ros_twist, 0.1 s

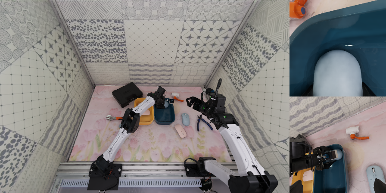R 340 -257 273, 81 22 -55, -8 -88 -47, 93. L 496 -107 34, 34 -45 -82, -92 2 -39, 59. Camera -109 63 883, 63 -1 -78, 0 -100 1

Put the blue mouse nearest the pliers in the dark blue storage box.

right_twist: {linear: {x: 0.000, y: 0.000, z: 0.000}, angular: {x: 0.00, y: 0.00, z: 0.00}}
right_gripper: {position: 0.093}
left_twist: {linear: {x: 0.000, y: 0.000, z: 0.000}, angular: {x: 0.00, y: 0.00, z: 0.00}}
left_gripper: {position: 0.072}
